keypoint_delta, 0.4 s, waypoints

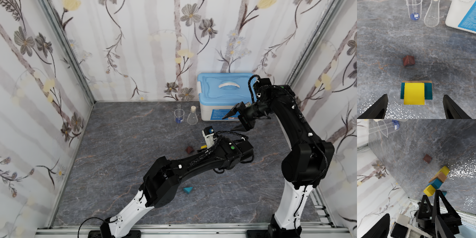R 214 661 520, -69 72 7, 58 60 -55, 58. L 125 764 448, -27 71 65, 94 3 35, 75. Camera 905, 0 77 63, 100 0 0

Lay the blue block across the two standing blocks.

R500500500498498502503503497 L494526513510497502501502500
